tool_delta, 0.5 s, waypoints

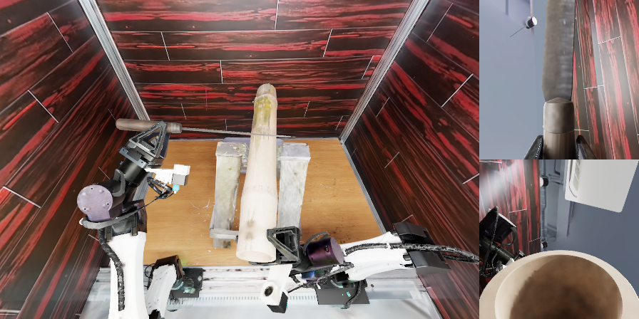R 28 416 128, -67 -74 6, 73 -67 -7, 76. L -178 305 339, 57 -48 67, -7 78 62, 25. Camera 878, -1 78 63, 100 1 0

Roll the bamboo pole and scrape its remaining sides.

R501496500502500500459 L504503499499503497475
